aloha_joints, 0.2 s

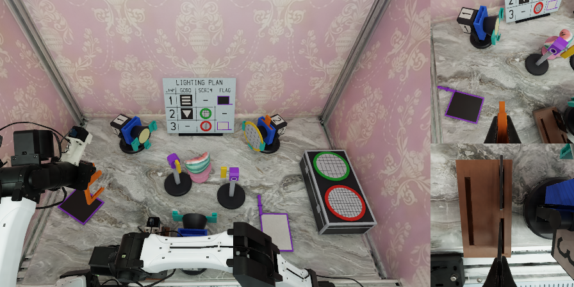R joints 86 126 111 -73 15 89, 74 123 97, 26 -1 -96, -4 -100 -1, 3. L joints 7 61 75 -65 14 17, 268 293 282, 62 -18 -76, -27 -96 0, 8. Camera -127 -39 879, 63 -1 -77, -1 -100 1
[0.123, 1.073, 1.306, -1.133, 0.245, 0.302, 0.08, 1.499, 2.195, 1.936, -1.282, 0.267, 1.549, 0.03]

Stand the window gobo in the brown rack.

[0.123, 1.073, 1.306, -1.133, 0.245, 0.302, 0.00, 1.487, 2.192, 1.928, -1.280, 0.259, 1.546, 0.00]
